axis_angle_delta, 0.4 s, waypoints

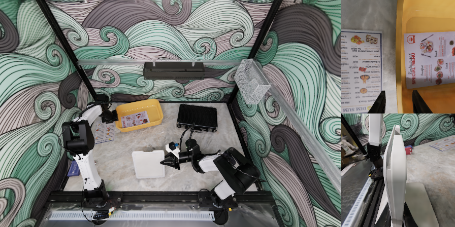R 165 -11 136, -12 98 -17, 95 6 -31, 14. L 478 345 93, 32 -4 -95, 27 -95 13, 35. Camera -127 -56 888, 64 0 -76, 0 -100 0

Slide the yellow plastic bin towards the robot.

right gripper: 0.0
left position: 1.4 -0.2 -2.6; rotation: 0.55 -0.83 -0.12 1.1; gripper: 3.6
